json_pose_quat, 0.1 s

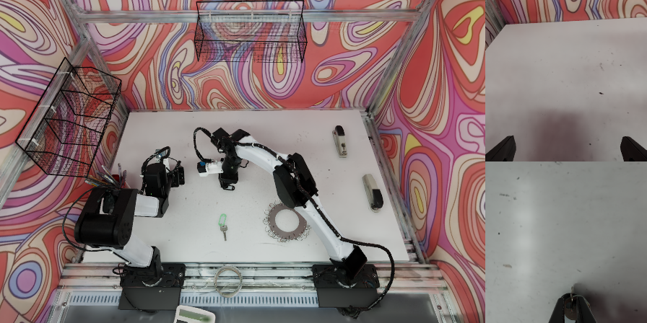R 331 96 24, -18 31 -93, 98 6 -17, 9. L 373 309 77, 88 13 -45, 10 -99 -10, 89. Camera -184 -1 937, 56 2 -83, 1 -100 -2
{"right": {"position": [0.331, 0.096, 0.024], "rotation": [0.177, -0.685, -0.705, -0.049], "gripper": 0.009}, "left": {"position": [0.373, 0.309, 0.077], "rotation": [0.068, -0.852, -0.015, -0.520], "gripper": 0.089}}

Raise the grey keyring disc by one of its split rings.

{"right": {"gripper": 0.000}, "left": {"position": [0.373, 0.309, 0.078]}}
